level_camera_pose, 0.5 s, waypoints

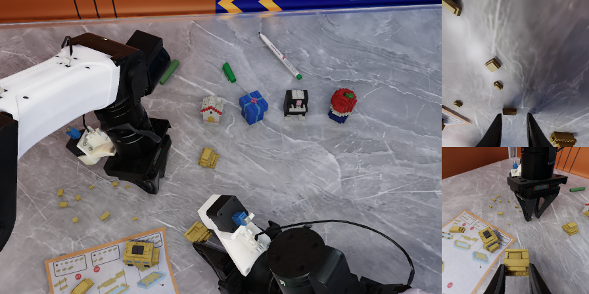R -3 616 252, -70 42 58, 63 0 77, 26. L -90 680 378, 19 97 -11, 28 6 96, 28. Camera 703, 2 84 54, 100 -2 0
R499654313430542558563500577026 L477670345519597489528506596028

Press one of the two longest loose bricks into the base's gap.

R499654313430542558563500577000 L477672343519597487528507596028
